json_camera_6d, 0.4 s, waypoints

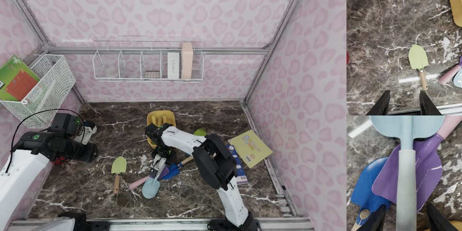R -45 237 797, -4 70 72, -89 -35 30, 58. L -337 155 647, 6 34 94, 99 12 -11, 40. Camera 803, 0 -64 -77
{"right": {"position": [-0.045, 0.237, 0.797], "rotation": [-0.460, 0.624, -0.632, -0.887, -0.352, 0.298], "gripper": 0.058}, "left": {"position": [-0.337, 0.155, 0.647], "rotation": [0.152, -0.931, 0.332, 0.987, 0.123, -0.106], "gripper": 0.040}}

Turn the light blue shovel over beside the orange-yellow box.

{"right": {"position": [-0.045, 0.237, 0.799], "rotation": [-0.462, 0.623, -0.632, -0.886, -0.355, 0.297], "gripper": 0.053}, "left": {"position": [-0.337, 0.155, 0.647], "rotation": [0.152, -0.931, 0.332, 0.987, 0.123, -0.106], "gripper": 0.040}}
